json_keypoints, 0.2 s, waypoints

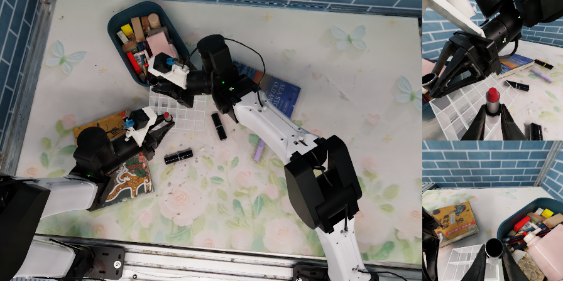R 432 161 101, 3 93 -37, 100 -4 1, 20. L 345 130 85, 66 -71 -24, -73 -68 1, 20. Camera 152 5 750, 23 2 -97, 9 -100 0
{"right": {"points": [427.7, 49.2, 144.6, 412.1, 161.5, 100.6, 451.8, 160.1, 100.8]}, "left": {"points": [265.7, 215.0, 113.7, 330.8, 116.1, 85.6, 359.7, 143.3, 85.1]}}

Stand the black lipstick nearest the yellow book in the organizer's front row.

{"right": {"points": [424.2, 55.7, 147.9, 409.0, 168.6, 106.1, 444.1, 168.0, 106.6]}, "left": {"points": [266.2, 213.1, 109.4, 333.6, 116.9, 79.6, 358.7, 140.6, 79.6]}}
